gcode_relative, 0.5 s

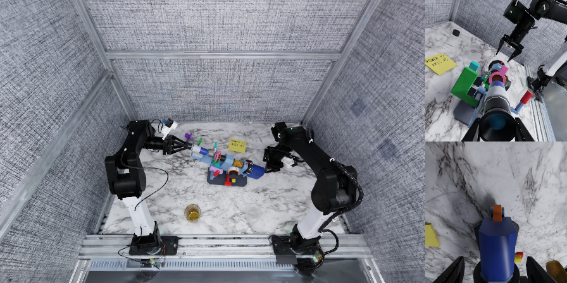R 319 -206 137, 1 25 -97, -100 9 1, 61. L 356 182 249, 5 -98 -21, -85 -15 51, 34. Camera -132 55 878, 63 0 -78, 0 -100 0

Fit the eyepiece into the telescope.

T2 G91 G1 X0.0 Y0.0 Z0.0 A0.0 B0.0 C0.0 S30.9
